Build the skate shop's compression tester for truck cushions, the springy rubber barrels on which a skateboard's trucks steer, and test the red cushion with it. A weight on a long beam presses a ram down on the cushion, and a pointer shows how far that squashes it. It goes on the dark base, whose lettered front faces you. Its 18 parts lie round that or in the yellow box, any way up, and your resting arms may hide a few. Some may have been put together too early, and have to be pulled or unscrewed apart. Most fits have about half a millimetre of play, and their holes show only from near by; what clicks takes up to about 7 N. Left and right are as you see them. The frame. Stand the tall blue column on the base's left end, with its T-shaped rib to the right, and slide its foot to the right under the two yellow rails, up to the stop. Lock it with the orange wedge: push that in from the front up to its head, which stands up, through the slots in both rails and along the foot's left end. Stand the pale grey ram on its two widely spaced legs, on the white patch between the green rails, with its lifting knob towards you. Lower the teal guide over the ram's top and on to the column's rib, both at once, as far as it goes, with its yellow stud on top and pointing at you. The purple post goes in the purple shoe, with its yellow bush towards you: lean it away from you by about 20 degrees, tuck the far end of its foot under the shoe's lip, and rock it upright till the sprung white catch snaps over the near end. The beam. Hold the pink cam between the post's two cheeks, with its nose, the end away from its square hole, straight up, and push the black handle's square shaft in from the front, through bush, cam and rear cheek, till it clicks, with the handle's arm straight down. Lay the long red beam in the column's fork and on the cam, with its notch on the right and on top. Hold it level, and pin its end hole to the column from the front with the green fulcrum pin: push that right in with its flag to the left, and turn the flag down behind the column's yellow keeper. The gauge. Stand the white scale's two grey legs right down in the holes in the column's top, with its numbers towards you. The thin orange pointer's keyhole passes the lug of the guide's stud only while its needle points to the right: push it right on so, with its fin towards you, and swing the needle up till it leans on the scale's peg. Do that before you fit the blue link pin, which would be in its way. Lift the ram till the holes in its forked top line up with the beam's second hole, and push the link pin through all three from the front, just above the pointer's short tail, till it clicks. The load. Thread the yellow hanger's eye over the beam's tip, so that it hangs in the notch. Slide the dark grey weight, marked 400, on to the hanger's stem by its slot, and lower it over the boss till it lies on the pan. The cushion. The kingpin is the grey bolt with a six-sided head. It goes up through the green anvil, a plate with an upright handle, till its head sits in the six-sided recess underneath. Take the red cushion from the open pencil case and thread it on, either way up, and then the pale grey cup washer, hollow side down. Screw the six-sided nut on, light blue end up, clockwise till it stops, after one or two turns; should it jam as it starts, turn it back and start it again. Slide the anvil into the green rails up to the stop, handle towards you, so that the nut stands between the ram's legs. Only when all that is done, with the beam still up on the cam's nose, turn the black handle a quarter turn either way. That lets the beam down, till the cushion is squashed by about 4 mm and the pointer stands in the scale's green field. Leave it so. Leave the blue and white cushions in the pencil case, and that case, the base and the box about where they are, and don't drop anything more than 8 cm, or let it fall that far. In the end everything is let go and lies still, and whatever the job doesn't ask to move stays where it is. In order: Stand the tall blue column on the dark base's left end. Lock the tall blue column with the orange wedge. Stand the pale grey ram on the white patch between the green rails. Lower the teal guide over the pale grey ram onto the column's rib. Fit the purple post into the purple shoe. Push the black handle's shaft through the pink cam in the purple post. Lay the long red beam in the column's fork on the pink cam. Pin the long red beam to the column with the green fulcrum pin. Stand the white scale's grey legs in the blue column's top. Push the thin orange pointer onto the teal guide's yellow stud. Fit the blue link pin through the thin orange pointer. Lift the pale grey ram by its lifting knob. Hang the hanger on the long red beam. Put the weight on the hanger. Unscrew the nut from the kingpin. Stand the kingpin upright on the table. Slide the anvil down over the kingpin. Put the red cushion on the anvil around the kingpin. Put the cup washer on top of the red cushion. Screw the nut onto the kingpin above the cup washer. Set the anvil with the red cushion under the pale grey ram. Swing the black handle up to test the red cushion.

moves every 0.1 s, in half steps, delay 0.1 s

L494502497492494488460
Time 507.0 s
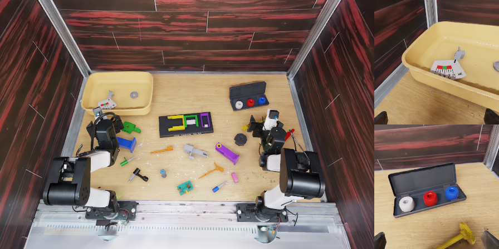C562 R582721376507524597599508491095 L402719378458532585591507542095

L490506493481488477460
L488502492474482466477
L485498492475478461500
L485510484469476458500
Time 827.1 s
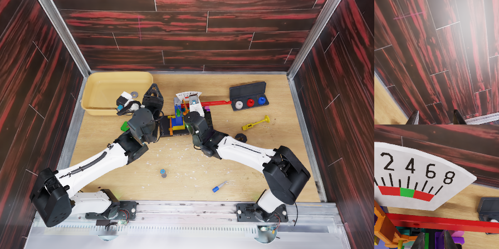C562 R510697377500533594598483506020 L468662373506498600531405496035

R527496505490496495500 L536526462503522524500
R505492493496494496500 L543534452502528528500
R498490491499494499500 L540530455502526526500
R499488493 L540534449502528528500
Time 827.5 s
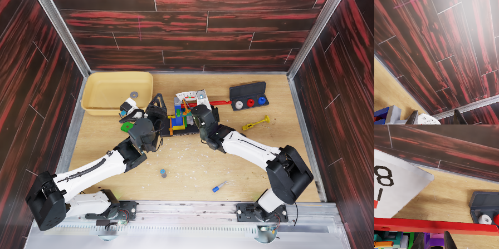C562 R516699380502539592598482506020 L472669366516500599541409494035

R502486493 L545540445501530534500
R500486494 L540538452500526530500
R502490496 L540542449500528533500
L542548445500528538500
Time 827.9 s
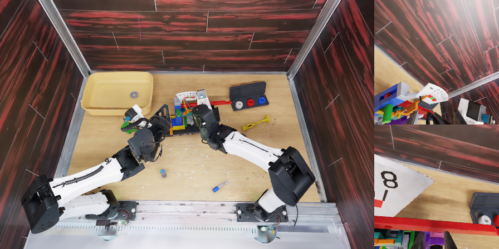C562 R516698380501539592598482507020 L477674359528503596551415488035

L537546452499526534500
L539550448500528535500
L539554445500528538500
L535550449499526534500
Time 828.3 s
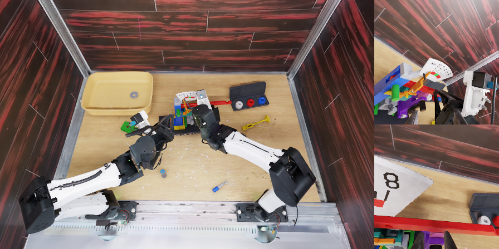C562 R516697380501539592598482507020 L481679353537507593560422482035

L536552448499526534500
L536554445498528537500
L532548449499524534500
L532554446498526537500
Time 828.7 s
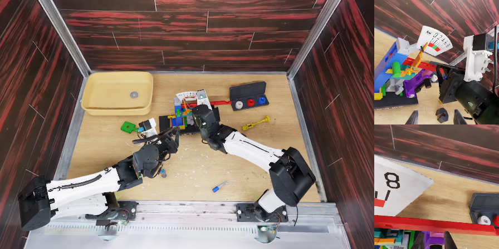C562 R516697379500539592598482507020 L487686343548516586569433473035

L534558442500528538500
L529552452500524533500
L530556447499526534500
L533562445498528537500
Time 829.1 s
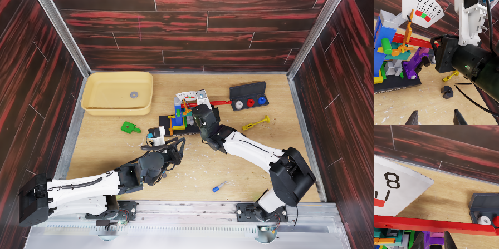C562 R516697379500539592598482507020 L491692336556524579574443465035

L532558449499526534500
L533564448498526537500
L535566443498528540500
L530556450499524534500
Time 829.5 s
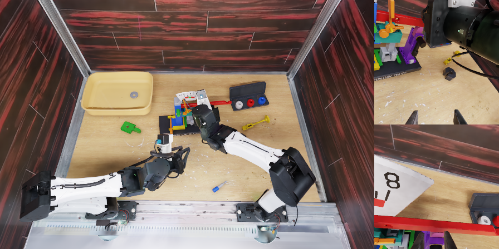C562 R516697379500539592598482507020 L495700328561533572577454456035

L533556448500526535500
L538550446501528534500
L537540452500526527500
L540542449500526530500
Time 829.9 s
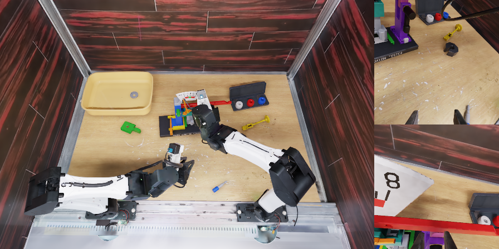C562 R516697379500539592598482507020 L499710320563545563578467446035

L542544448500526530500
L542538451500524527500
L542546451499526528500
L540550449499528531500
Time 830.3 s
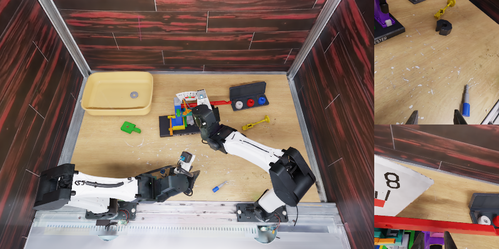C562 R516697379500539592598482507020 L504717313563554556575478438035

L540544452499526528500
L542550448500528530500
L542550451499526528500
L540552452499526528500
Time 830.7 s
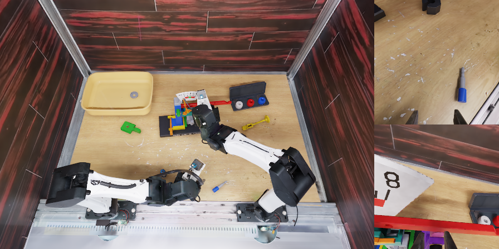C562 R516698379501539592598481507020 L510724307560564548569487429035

L527536464499520520500
L522530471501516516500
L522526471501516516500
L527528473501516516500
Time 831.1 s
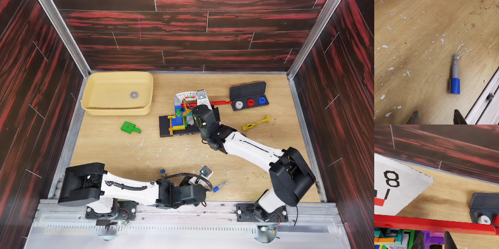C562 R516698379501539592598481507020 L513730302558570542564493424035

L524526473499514514500
L519522477501512513500
L517520477500510511500
L516520479501510510500
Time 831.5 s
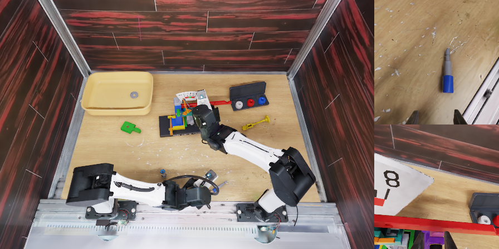C562 R516698379501539592598481507020 L516733300556573539561496421035

L515520481501510510500
L515520481501510510500
L513516482500508508500
L511512485501508507500
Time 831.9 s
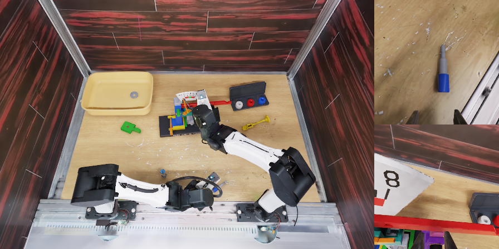C562 R516698379501539592598481507020 L517736299554575537558498419035

L508508488500506506500
L508508488501506504500
L508508488501504504500
L509508489
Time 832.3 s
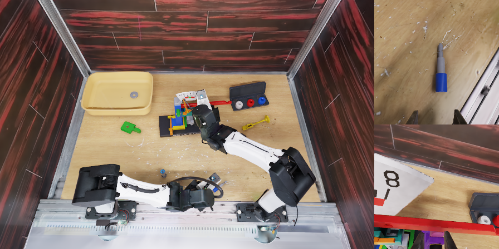C562 R516698379501539592598481507020 L517736298554576537557499418035

L506506492
L503504497
hold
hold
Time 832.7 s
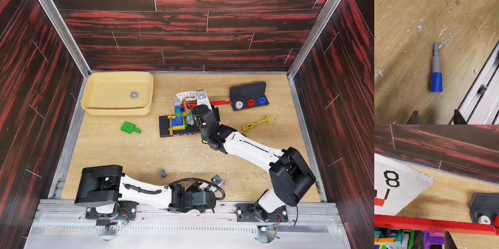C562 R516698379501539592598481507020 L518737297554576536556500417035

hold
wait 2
L512514508
L521526514
L526532517
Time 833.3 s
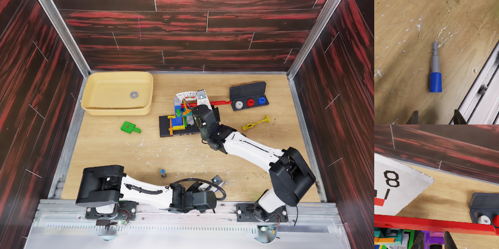C562 R516698379501539592598481507020 L519738297553577536556500417035

L523518514
L526508517498500491500
L528502515499500490500
L526506517498500491500
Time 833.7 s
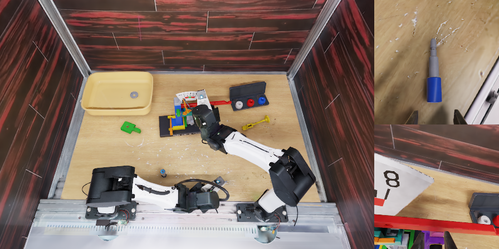C562 R516698379501539592598481507020 L521743298551578536555503417035

L522510515499500493500
L521508514497500494500
L521506514499500493500
L521506514499498493500
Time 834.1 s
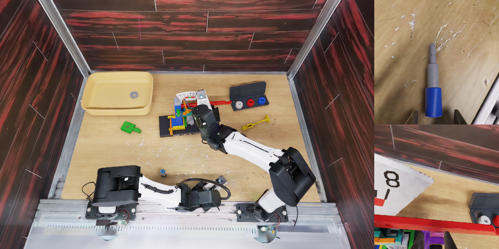C562 R516698379501539592598481507020 L523746299552578536555502416035

L518504513499498493500
L514500512497498494500
L509498510497498494500
L507498507
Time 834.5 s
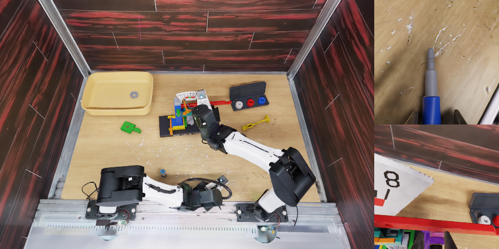C562 R516698379501539592598481507020 L525747300552577536555502416035

L507498507
L507498507
L504498507
L503498503
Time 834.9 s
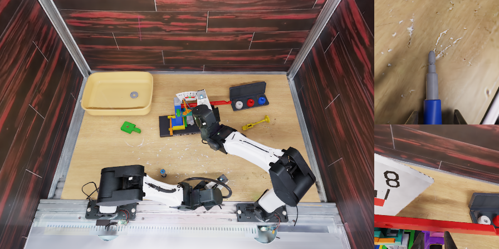C562 R516698379501539592598481507020 L525747300553577536555501417035

hold
hold
hold
hold
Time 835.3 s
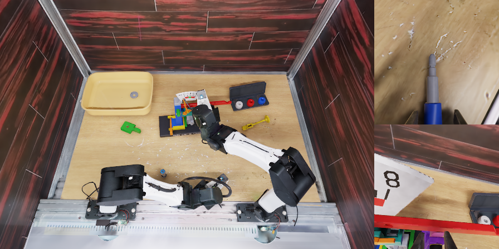C562 R516698379501539592598481507020 L526746301554576536555500417035

L497502500500500500465
L497502500500500500465
L497502500500500500484
L497502500500500500486
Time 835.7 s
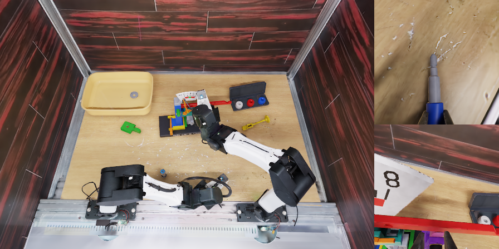C562 R516698379501539592598481507020 L526746301554576536555500417015

L497502500500500500486
L497502500500500500486
L497504500
L497502500
hold
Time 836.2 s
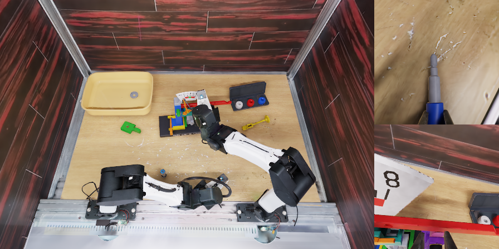C562 R516698379501539592598481507020 L526746301555576536555499417015

hold
R528502504492502497500 L497476500
R559504508483504496500 L497450500
R582506509476504498500 L493426510497496497490
R593504510473504497500 L496404520496490490490
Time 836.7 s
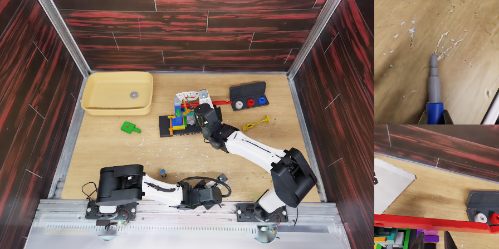C562 R521698380503542591598481506020 L525746300553577536555500417015

R555504504477498499500 L496394539492480477490
R517504498484492501500 L491398552490472468490
R494504497490490501500 L490428539491478476490
R489500497493492501500 L483440540490476474490
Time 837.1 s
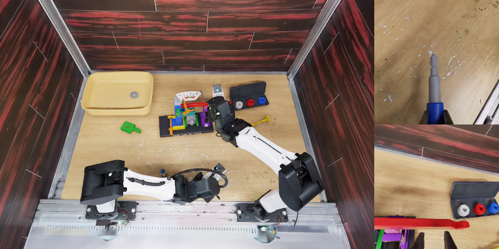C562 R532699381508549587598480502020 L524733305557573538561494421015

R492496500496494501500 L481444542487472471490
R493494501 L478434553486466464490
R493492501 L483420559486464458490
R496494501 L486418556486464453490
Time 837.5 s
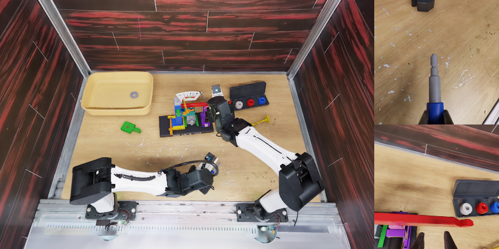C562 R531699381505551586598480506020 L520726314559568543571481432015

R499496501 L486424556486464453490
L484432556485462454490
L483432559488462454490
L483432562488462454490
